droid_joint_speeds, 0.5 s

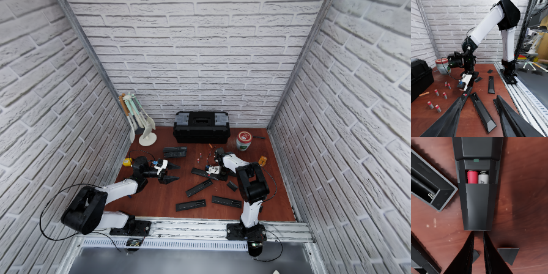R joints 21 106 64 -48 -2 -55, 297 -191 16, -1 3 -100, 97 -26 -1, 16. L joints -16 80 26 45 70 7, 233 61 207, 3 -100 -4, -100 -3 1, 60. Camera -112 -102 932, 63 2 -77, 3 -100 -1

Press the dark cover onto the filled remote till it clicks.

[0.01, 0.01, 0.01, 0.00, 0.00, 0.01, 0.83, 0.00, 0.00, 0.00, 0.00, 0.00, 0.00, 0.36]
